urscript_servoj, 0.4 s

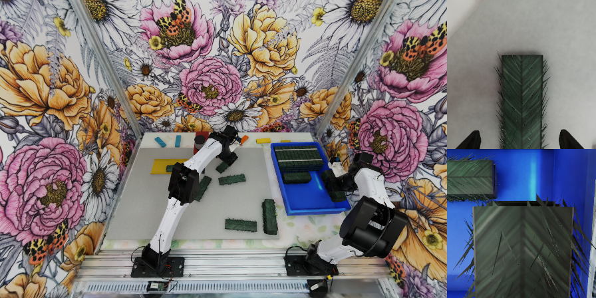R joints -32 89 67 -53 -10 -33, 290 -450 119, 33 1 -95, 3 -100 0, 39. L joints -30 143 135 -62 -1 13, 487 22 73, 30 -15 -94, -67 -73 -10, 67. Camera -134 51 885, 65 -1 -76, -1 -100 0
servoj([-0.5565, 1.5462, 1.1759, -0.9279, -0.1810, -0.5682]) # right
rq_move(146) # right
servoj([-0.5184, 2.5040, 2.3603, -1.0775, -0.0186, 0.2266]) # left
rq_move(64) # left

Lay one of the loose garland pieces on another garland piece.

rq_move(179) # right
servoj([-0.5126, 2.4812, 2.2416, -0.9524, -0.0211, 0.2343]) # left
rq_move(61) # left
